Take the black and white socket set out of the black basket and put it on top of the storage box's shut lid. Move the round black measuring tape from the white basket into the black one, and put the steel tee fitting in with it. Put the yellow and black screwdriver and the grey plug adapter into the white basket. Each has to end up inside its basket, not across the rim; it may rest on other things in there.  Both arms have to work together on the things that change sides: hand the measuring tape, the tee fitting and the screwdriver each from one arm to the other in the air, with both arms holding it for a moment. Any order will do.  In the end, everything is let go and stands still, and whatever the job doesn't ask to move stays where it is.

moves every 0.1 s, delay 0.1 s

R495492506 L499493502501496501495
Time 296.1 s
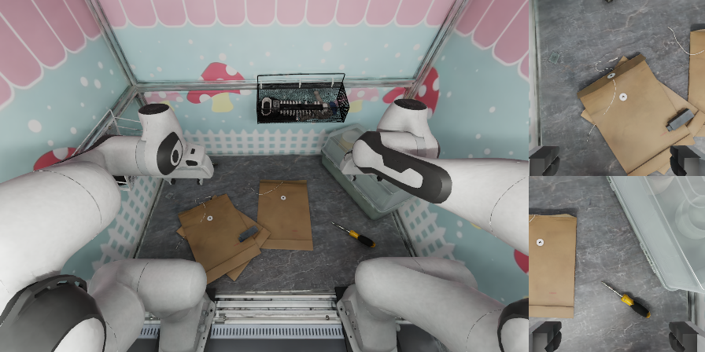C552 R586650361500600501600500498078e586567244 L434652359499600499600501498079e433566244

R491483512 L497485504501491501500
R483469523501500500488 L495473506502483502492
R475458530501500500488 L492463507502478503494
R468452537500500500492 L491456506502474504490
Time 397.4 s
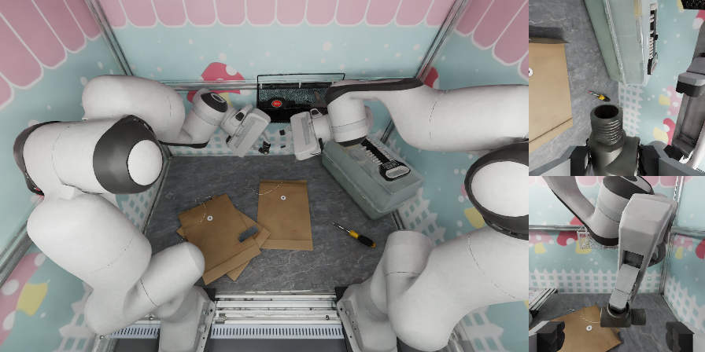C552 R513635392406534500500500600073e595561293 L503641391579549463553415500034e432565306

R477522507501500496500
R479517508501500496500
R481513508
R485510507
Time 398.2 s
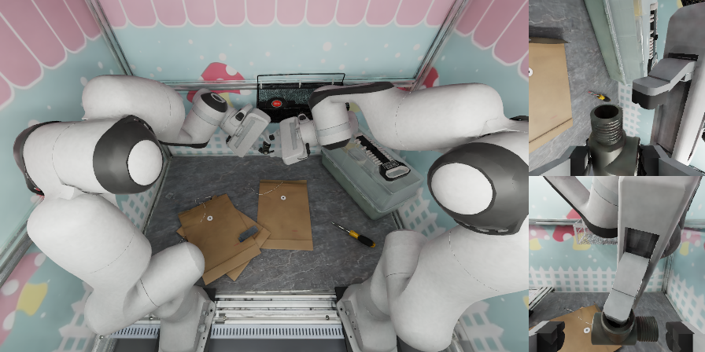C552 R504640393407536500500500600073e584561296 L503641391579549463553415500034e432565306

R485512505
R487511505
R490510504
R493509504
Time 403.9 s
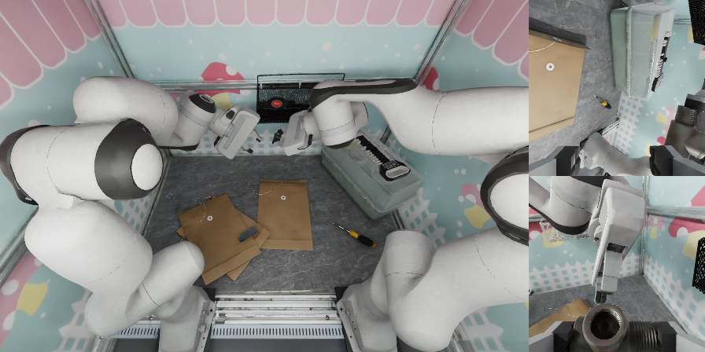C552 R511632396414548518525508597054e598561290 L494642393581551472557421522049e434563301

R529468490492515494490 L497518480495481511500
R524474491493513494490 L497516482496483510500
R526472494493515493490 L497518480496482511500
R529472498492517492490 L497520479495480512500
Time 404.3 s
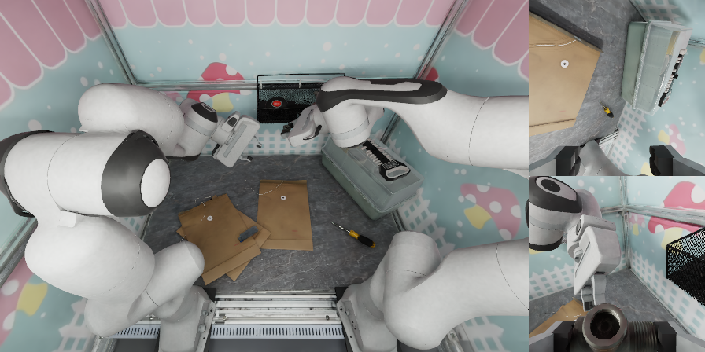C552 R518623395420554527539512591054e606562281 L493647389581556481558427536049e439561294

R532473505490520490490 L497523477494477513500
R533473510490522490490 L496525475493476514500
R531477517490523490490 L495526474493476515500
R529479523490523490490 L494526475493475515500
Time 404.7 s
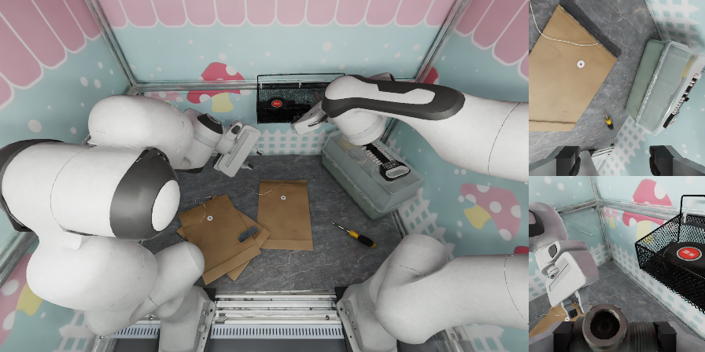C552 R528616397432563536557515581054e605562273 L494654385578562492556437554049e445561287

R527481528489523489490 L493525475493475515500
R525483532488523489490 L492525475493475515500
R524485537488523488490 L491525475493476514500
R523488541488524487490 L491525476493476514500e523507461
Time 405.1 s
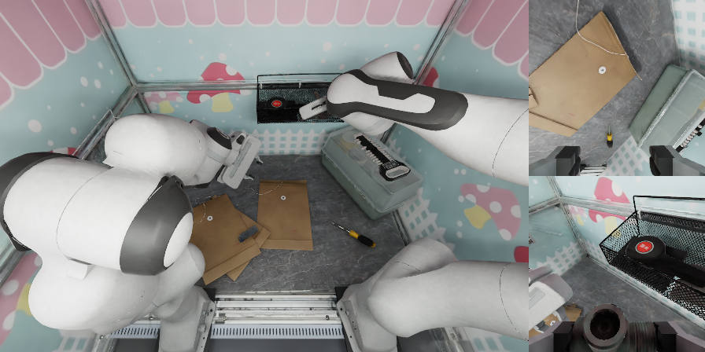C552 R537609402446572544575517564054e601561269 L494661380570571502548451572049e451561279

R522489544488524487490 L491525477493476514500
R522489545488524487490 L491524477493475514500
R520493548488524487490 L491524477493475514500
R519496552488525487490 L490524477494476514500
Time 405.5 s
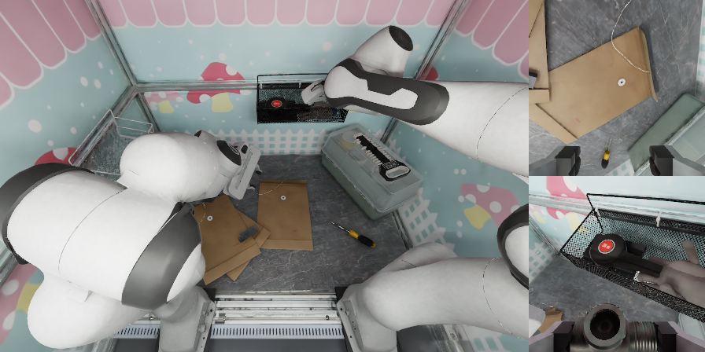C552 R545605410464581546589514544054e593560273 L494669374560579508535464587049e455563273

R514503556489524488490 L489522478494477514500
R509509560490523489490 L489521479495478513500
R505511554491519490490 L488516483497482511500
R503515555492518490490 L488515485497484511504
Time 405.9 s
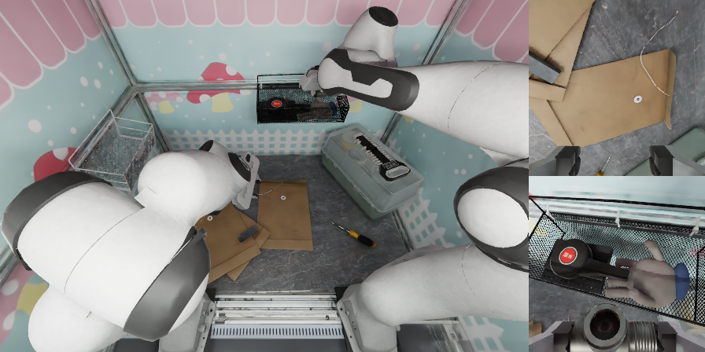C552 R550605422481588543597509523054e587560284 L494676369549586512519476595049e459564268

R502516555492517490490 L488515486497484510500
R502515553493517491490 L488515486497484510500
R503521552494515492490 L487518485496482512500
R504528550495513492490 L485520484495481513500
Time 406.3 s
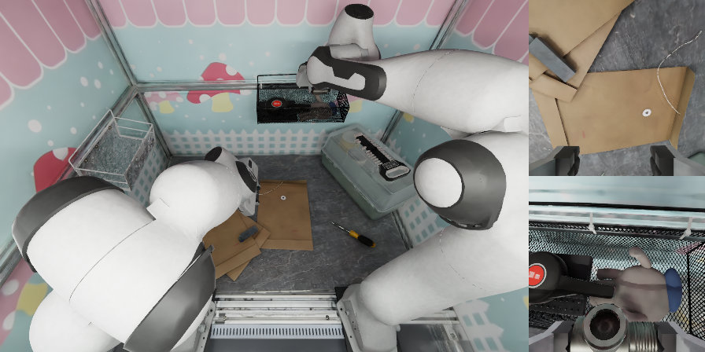C552 R550610434493592538599504509054e581562298 L495680364541590513505484599051e461565266

R505524539497510493490 L484517488497485512500
R505526532498508494490 L482518488496484513500
R505527526499506495490 L481520488495482514500
R505528524500505496490 L481523486494479516500
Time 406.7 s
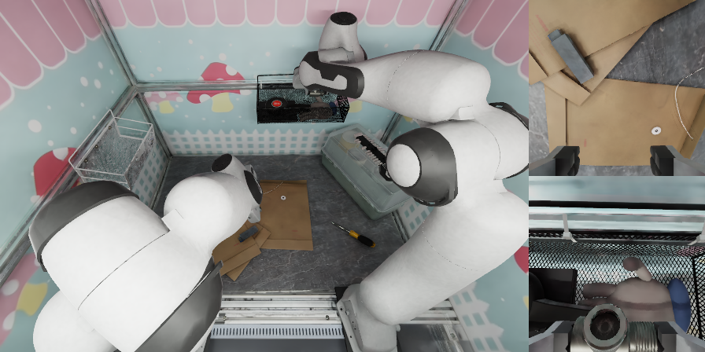C552 R551619443498594535600501502054e577566308 L495686360533594512489491599051e464567264

R505531524501504497490 L482524485493478517500
R504523520501504497490 L482518490496484514500
R504523519501504497490 L481518491496484514505e526518483
R503521518501503498490 L480518491496484513505
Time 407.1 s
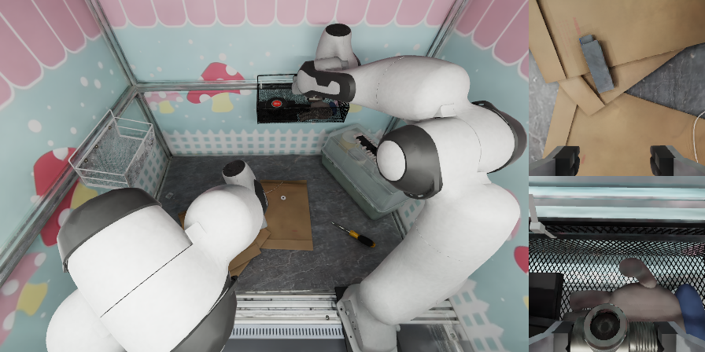C552 R551627447500594534600500501054e575568313 L495692355521597508471498596051e469569262

R503517516501503498490 L481516492496487512500
R502513514501503498490 L482516492496488512500
R502511512501503498490 L482515493496489511500
R502508511501503499490 L483514494496489511500
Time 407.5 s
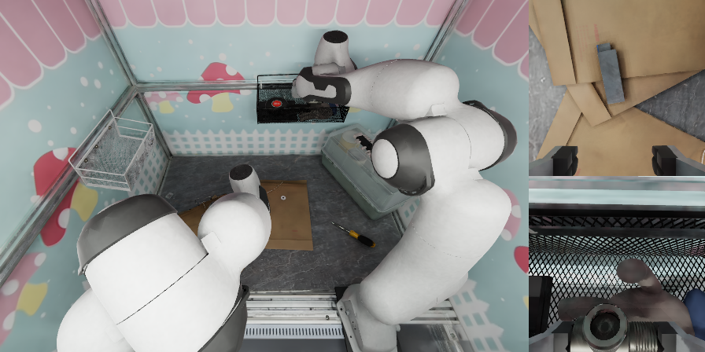C552 R552631449501594534600499501054e575569315 L494696351514599505458501591053e472571261

R502506511501503499490 L483512496497491511500
R502505510501503499490 L484509499498493509500
R501505509501503499490 L486508500498493509500
R501504509501503499490 L487508500498493509500e523519486
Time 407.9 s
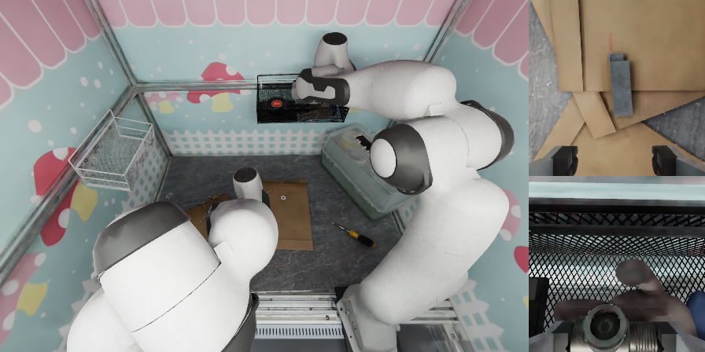C552 R552632450501594534600499501054e574569316 L493699349508600502450503586053e475573260

R501504509501503499490 L487509499498493509500
R501504509501503499490 L487508501499495508500
R501504509501503499490 L487506503500497508500
R501503508 L487504504500498507500
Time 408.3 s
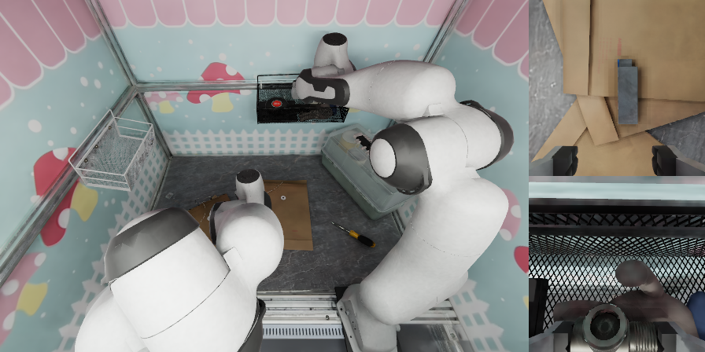C552 R552633450501594535600499500054e574570316 L493701347505600499445503583053e477575258

R501502507 L488503505500499506500
R501500505 L488502505501499505500
R501499503 L488502505501499505500
L490502504501500505500
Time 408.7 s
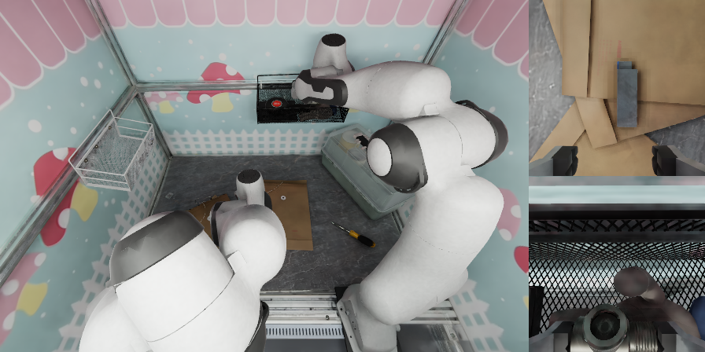C552 R552634452502594535600499498054e574570317 L492701347504600499443503582053e479576258

L493501503501500504500
L496500502
hold
hold
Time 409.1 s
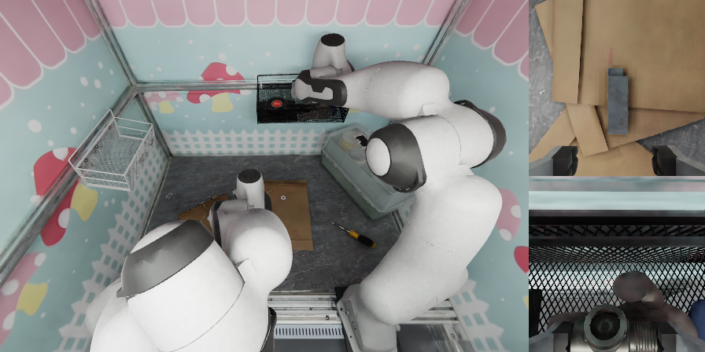C552 R552634452502593536600498498054e574571318 L489702348499600500443500582053e481579256

L502500499
L502500498
L502500498
L502500498
L502500498
L502500498
L502500498
L502500498
R500500498499500500515 L494509494
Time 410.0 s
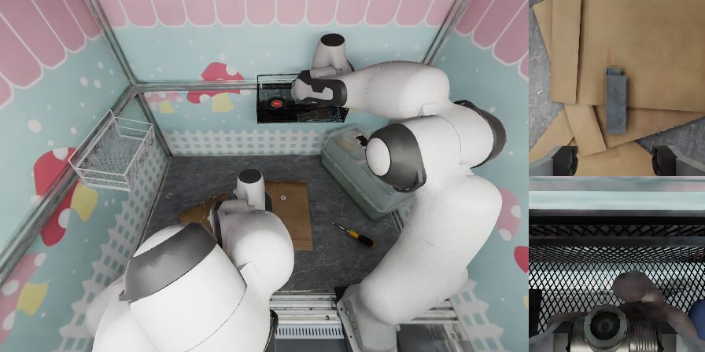C552 R552634452503593536600498498054e574571318 L489702349499600501443499582053e482580256

R500500499499500500515 L487517490
R500500499499500500515 L481530487
L476539487500501499500
L480531492
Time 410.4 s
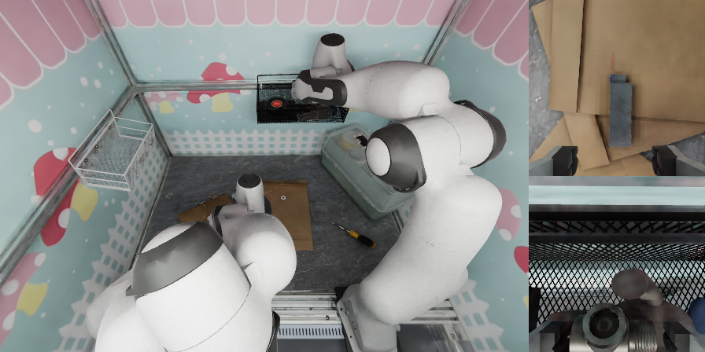C552 R553634452503594535600498498069e574571318 L487707346498600500443499582053e484580257

L486529498
L493528502
L497525504501501497500
L498521506
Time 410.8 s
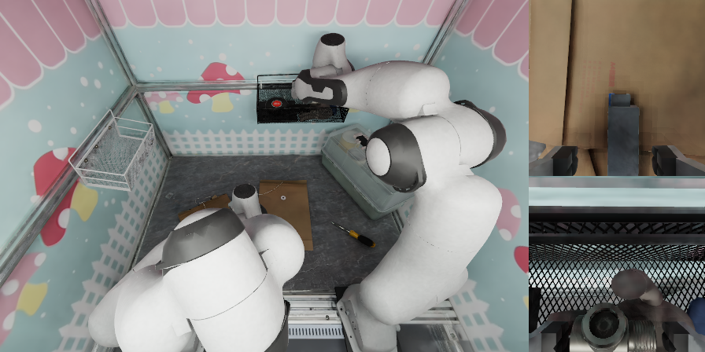C552 R553634452503594535600498498068e574571318 L483716343498600498443501582053e488583263

L497515508503501499500e517516507
L496513509504502500500e517518502
R499489496 L495509509504502501500
R499479492 L493507509504502502500
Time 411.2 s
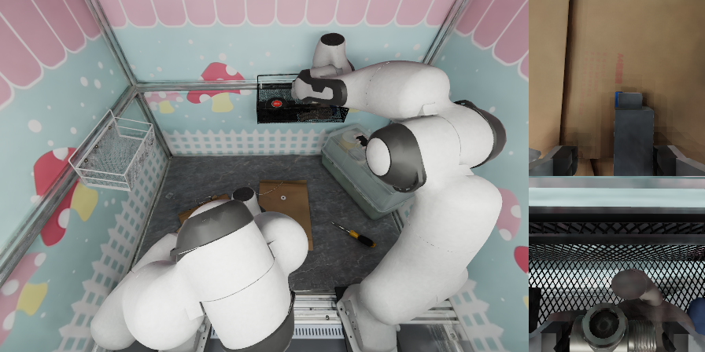C552 R553633452503594535600498498068e574571318 L484720342501600496442503582053e491584266

R498467487 L493505510504502502500
R498459483 L493504510504502502500
R499467485 L493504509503502501500
R500470485 L494504509503502501500
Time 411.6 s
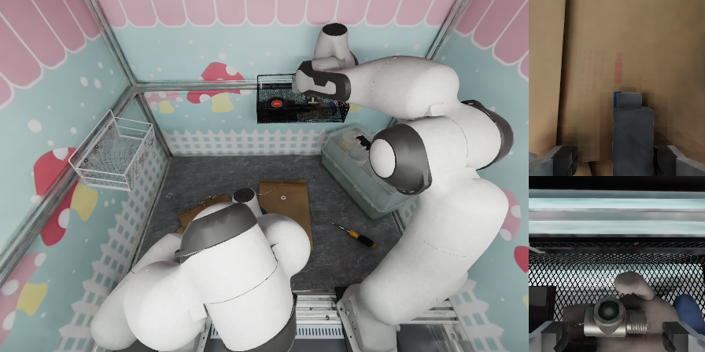C552 R552625450502594534600498498068e574569315 L484721342500600497443503582053e492586266

R500476487 L494504508503501501500
R500479488 L496503506
R500482490 L498502504
R500484491
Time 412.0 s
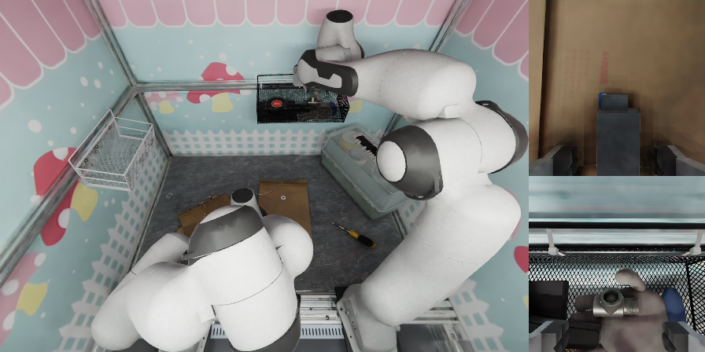C552 R552618447502594534600499498068e575567312 L483722344500600499443500582053e494588266

R500486492
R500488492
R499489493 L501498499
R499489493 L500498499
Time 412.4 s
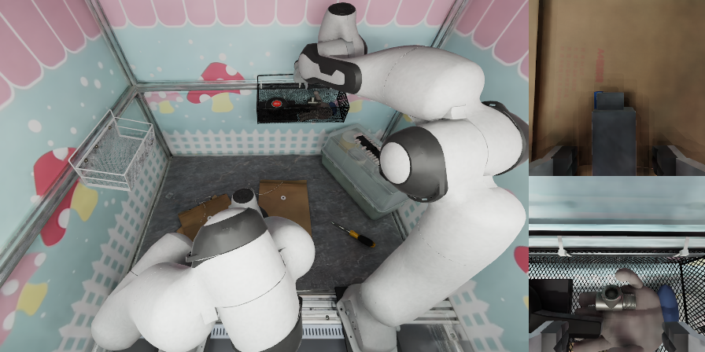C552 R552614445502594534600499499068e576567310 L483722345499600500444499583053e495589266

R499489493 L500498499
R500490493 L500499499
R500493494 L500499498
R500495495 L500499498
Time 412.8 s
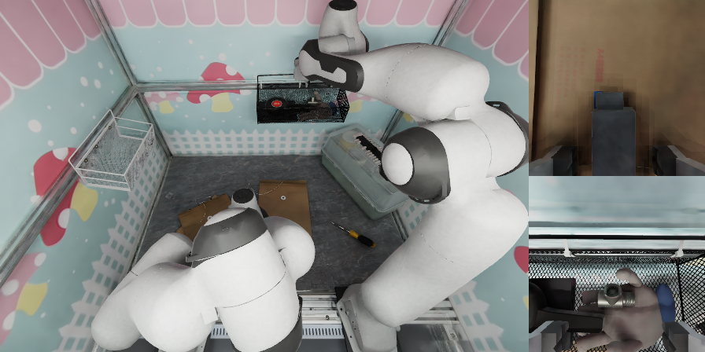C552 R552611444502594534600499499068e576566309 L483722345499600500444499583053e495589266

R500498496 L500499498
R500498496 L500499498
R500499496 L500499498
R500499496 L500499498
R500499496 L500499498
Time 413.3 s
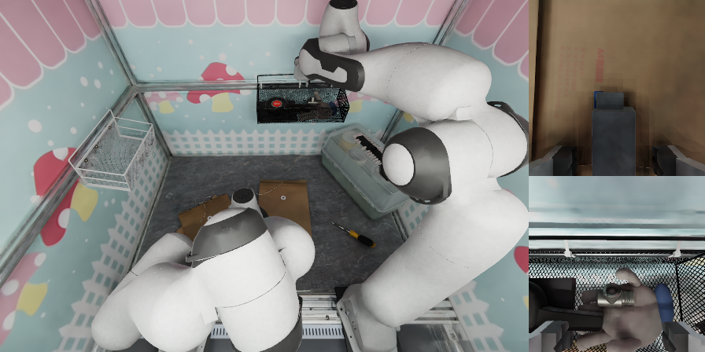C552 R552610444502594534600498498068e576566309 L483722345499600500443499583053e495589266

R500499496 L500499498
R500500497 L500499498
R501501497 L500499498
R501502498 L500499498
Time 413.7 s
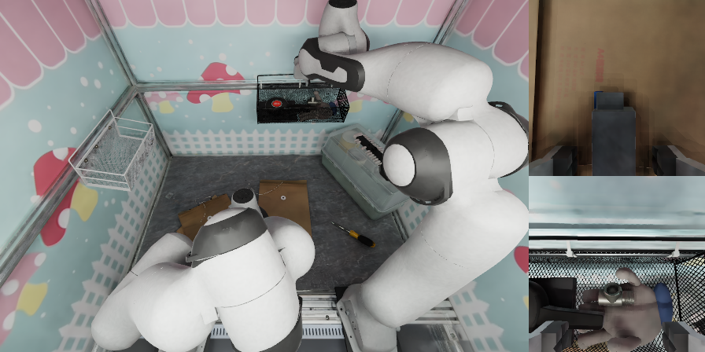C552 R551609444503594535600498498068e576566308 L483722345499600500443499582053e495589266

R501503498
R500502499
hold
hold
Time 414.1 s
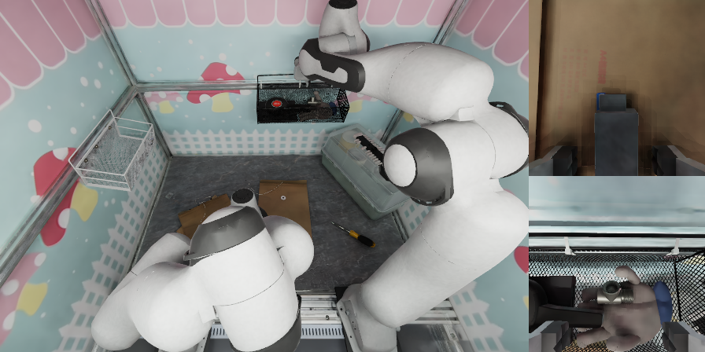C552 R552610443503594534600498498068e576566308 L483722344500600500443500582053e494588266

hold
hold
hold
L500500501500500501460
L500500501500500501460
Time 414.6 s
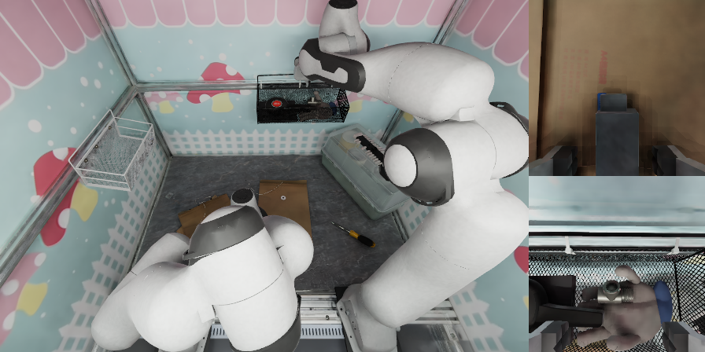C552 R552610443503594534600498498068e576566308 L483722344500600500443500582046e494588266

L500500501500500501461
L500500501500500501475
L500500501500500501475
L500500501500500501474
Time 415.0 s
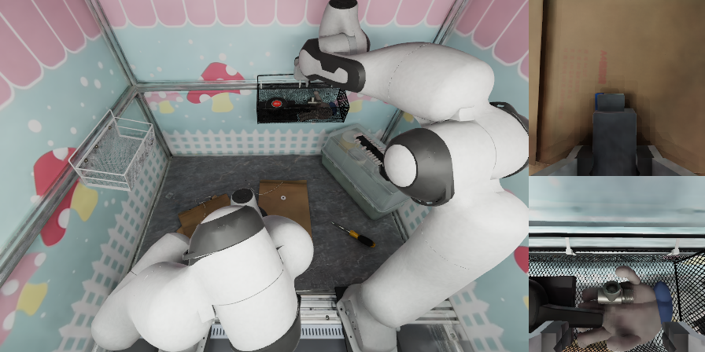C552 R552610443503594535600498498068e576566308 L483722344500600500443500582026e494588266

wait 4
R499500488498498499500 L501489499
R498500476497495498500 L501478499
R497499461494493497500 L501469497500500500490
R496498450492491496500 L501466491
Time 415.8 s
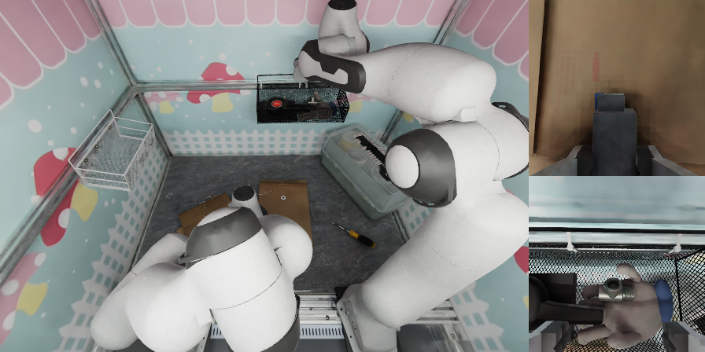C552 R551610441503594534600497499068e577565306 L482719346497600501444498583026e492586264

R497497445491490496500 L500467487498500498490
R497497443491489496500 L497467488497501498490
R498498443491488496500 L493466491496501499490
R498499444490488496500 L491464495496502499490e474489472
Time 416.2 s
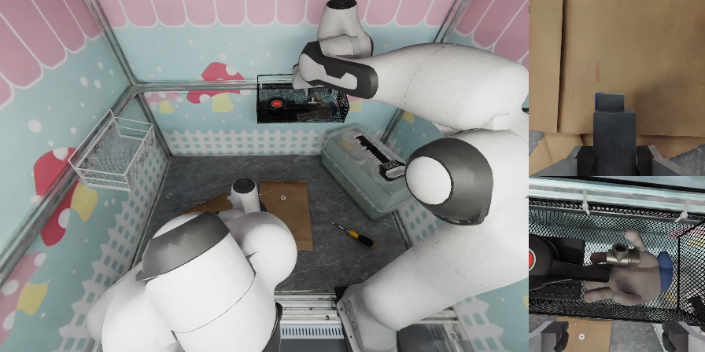C552 R549610427504596527600494507068e580562298 L482707347497600503446496584022e483580259

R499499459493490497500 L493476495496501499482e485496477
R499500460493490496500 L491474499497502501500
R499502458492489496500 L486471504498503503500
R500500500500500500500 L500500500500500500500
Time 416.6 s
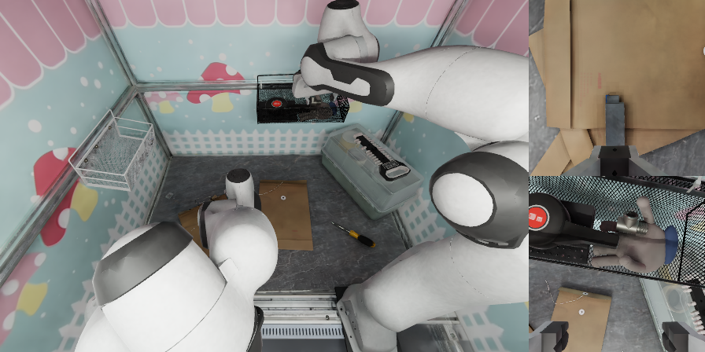C552 R548610414505598520599492515068e583560290 L480698347498600499449500586000e477576255

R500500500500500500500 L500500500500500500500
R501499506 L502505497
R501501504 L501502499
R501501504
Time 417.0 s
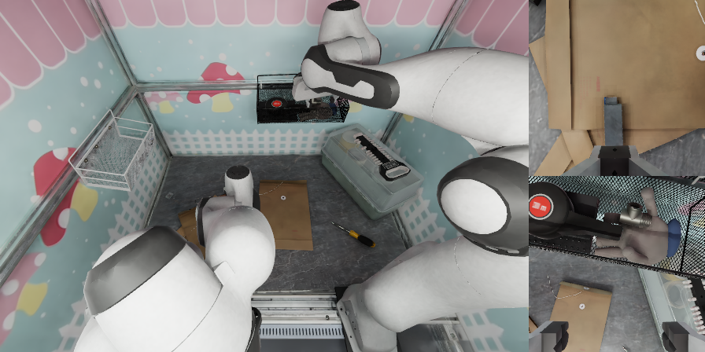C552 R548610412505598519598492516068e584560288 L480697347498600498450501587000e476576254

R501501504 Le500499502
R501501504 L502512501501499499540
R501500504 L504522501501498499540e511501520
R501500504 L506533501501497498540e516502532
R501500504 L509540501500497496526
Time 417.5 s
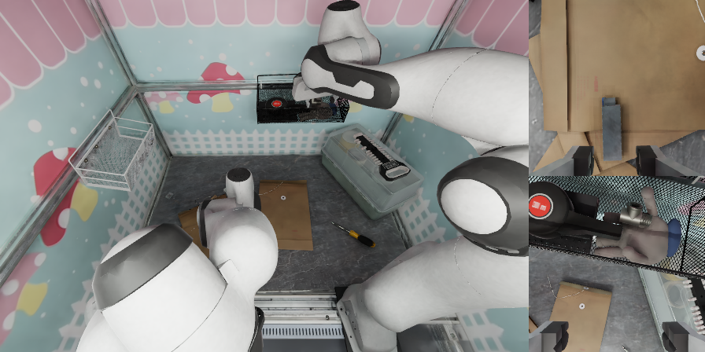C552 R548610412505598519598492516068e584560288 L479700347496600500449498586037e478577255

R500500504 L510540503500498495511
R500500504 L511537504500499495506
R500500503 L510526505500499495500
R499499503 L509522504500500495500
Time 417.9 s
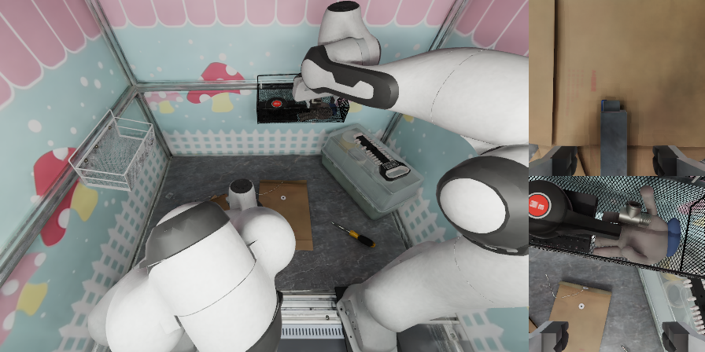C552 R548611412505598519598491516068e584560288 L480712346496600500447498585054e485580264

R499498502 L507518504500500496500
R499497501 L505518503501500497500
R499498500 L503517504
L502513505
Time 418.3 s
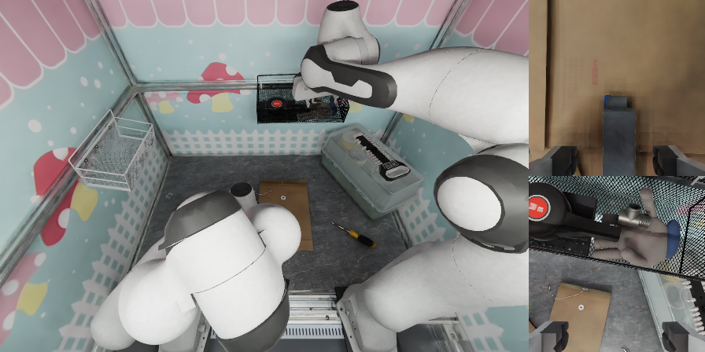C552 R548610413506598519598491516068e584560289 L482717346500600499446501584054e488581269

L501512506
L500513507
L500513507
L499514507
